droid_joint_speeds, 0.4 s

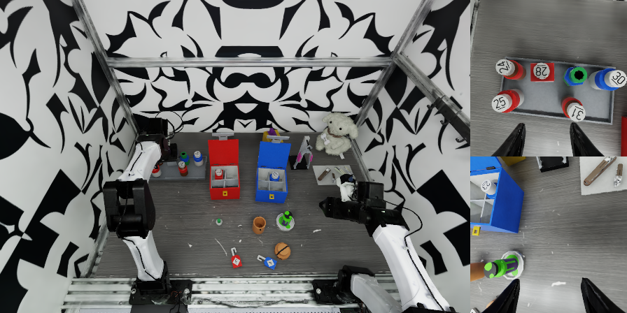R joints -8 53 41 -44 -18 2, 251 -284 141, 56 23 -79, 3 -97 -26, 62. L joints 3 108 92 -43 -4 -3, 476 340 145, 48 8 -87, 12 -99 -3, 45. Camera -128 72 892, 63 -1 -78, -1 -100 1

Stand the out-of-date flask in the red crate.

[0.00, 0.00, 0.00, 0.00, 0.00, 0.00, 0.31, 0.24, 0.41, 0.55, -0.27, 0.18, 0.31, 0.49]
